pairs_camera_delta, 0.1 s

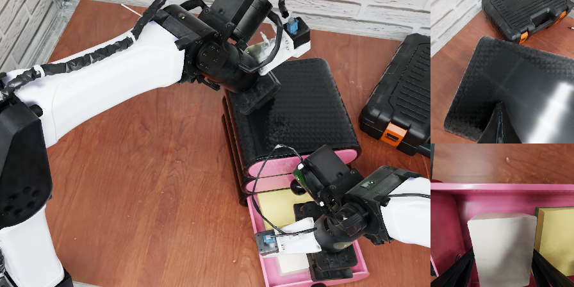R 160 181 747, -18 48 86, -16 -88 46, 76. L 88 -85 724, 55 19 81, 44 76 -48, 0. Camera 766, 1 -54 -84

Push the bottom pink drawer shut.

R: position x=+1 y=-21 z=-35 rotation rx=+0.4 ry=+0.0 rz=+0.3 grip=+1 | L: position x=-2 y=+8 z=+8 rotation rx=-1.3 ry=-1.5 rz=+0.9
